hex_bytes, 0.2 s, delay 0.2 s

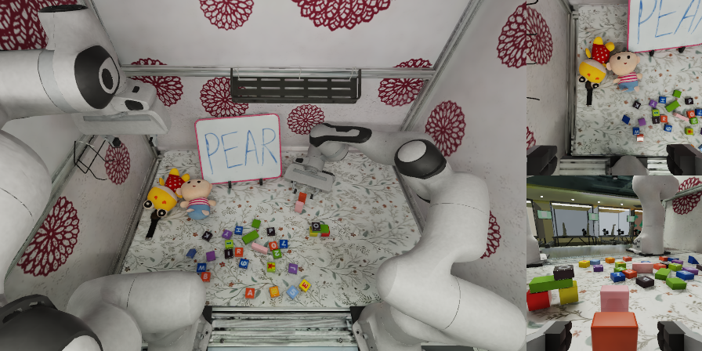R 168 835 594, -36 26 -90, -93 0 37, 60. L -314 422 454, 0 100 0, 100 0 2, 78. Camera 888, 0 77 64, 100 0 0

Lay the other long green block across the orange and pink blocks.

8C27FE7D180683180F3C0800800800800800800000
